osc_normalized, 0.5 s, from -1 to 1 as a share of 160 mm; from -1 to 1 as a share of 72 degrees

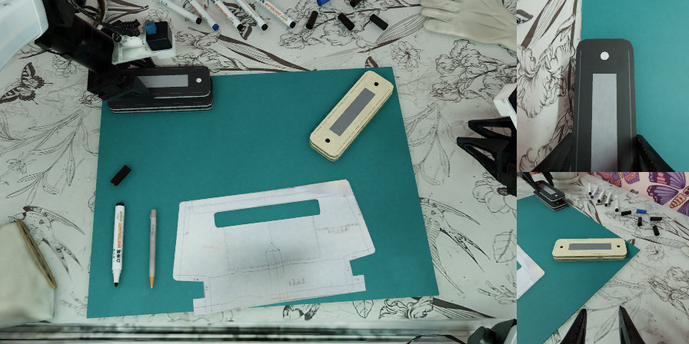R 314 -350 108, 63 62 -47, 70 -71 1, 29. L 475 126 51, 3 -54 -84, -100 0 -4, 55. Camera 23 -24 712, 39 -3 -92, -7 -100 0

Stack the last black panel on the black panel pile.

[0.000, 0.000, 0.000, 0.000, 0.000, 0.000, 0.35, -0.007, 0.001, -0.045, 0.006, 0.011, 0.002, 0.03]
